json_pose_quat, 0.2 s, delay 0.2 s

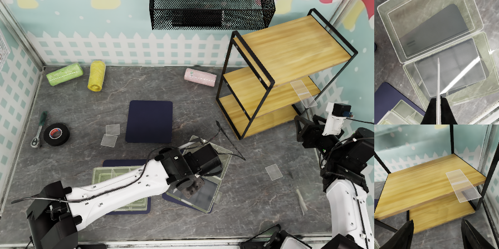R 361 -404 219, 93 18 -32, 12 -97 -19, 62. L 209 -38 112, 22 -13 -97, -75 -66 -8, 7. Camera -5 -3 863, 47 -5 -88, -2 -100 4
{"right": {"position": [0.361, -0.404, 0.219], "rotation": [0.114, -0.811, 0.006, -0.573], "gripper": 0.062}, "left": {"position": [0.209, -0.038, 0.112], "rotation": [0.014, 0.902, -0.411, 0.127], "gripper": 0.007}}

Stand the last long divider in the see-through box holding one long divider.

{"right": {"position": [0.377, -0.442, 0.211], "rotation": [0.085, -0.831, -0.061, -0.546]}, "left": {"position": [0.208, -0.036, 0.106], "rotation": [0.001, 0.904, -0.408, 0.127], "gripper": 0.000}}
